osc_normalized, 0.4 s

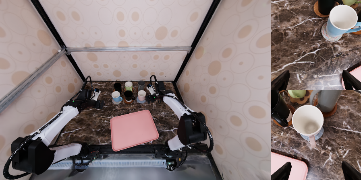R 392 -202 149, 47 27 -84, 49 -87 -1, 95. L 333 244 161, 56 -14 -81, -25 -97 0, 95. Camera -61 -58 798, 64 -1 -77, -1 -100 0

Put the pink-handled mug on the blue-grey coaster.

[-0.124, -0.134, 0.043, 0.014, -0.031, -0.157, -1.00, 0.000, 0.000, 0.000, 0.000, 0.000, 0.000, -1.00]
